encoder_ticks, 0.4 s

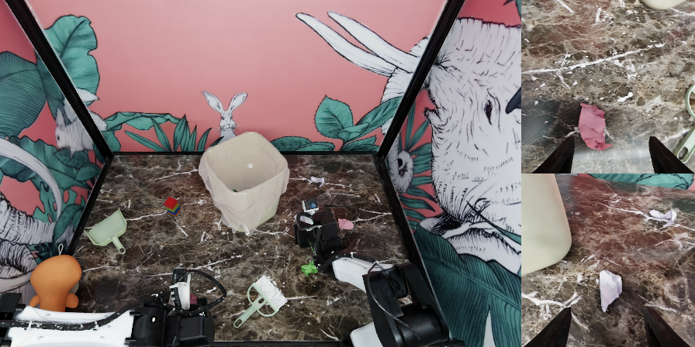R joints 15 85 29 20 2 1, 369 -211 70, 79 18 -59, 22 -97 1, 68. L joints -84 64 35 -48 -39 -80, 122 125 86, 62 -9 -78, -3 -100 9, 69. Camera -104 -57 912, 63 -1 -78, -1 -100 0
2224,3021,2381,2278,2069,2063,68,1097,2782,2441,1497,1607,1137,69

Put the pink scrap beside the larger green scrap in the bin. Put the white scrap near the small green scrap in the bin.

2228,3052,2359,2336,2082,2071,68,1063,2829,2416,1457,1581,1065,69
